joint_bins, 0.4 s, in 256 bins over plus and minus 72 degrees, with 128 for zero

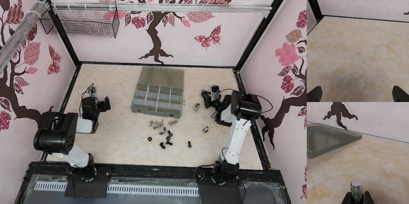R joints -14 135 49 71 -43 -10, 485 -307 34, 85 49 -18, 50 -87 0, 15. L joints 0 89 21 46 -6 -4, 387 321 93, 91 10 -39, 12 -99 1, 88. Camera -161 0 897, 55 1 -83, 3 -100 0

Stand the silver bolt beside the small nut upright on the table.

128 128 128 129 128 128 36 128 128 128 128 128 128 255
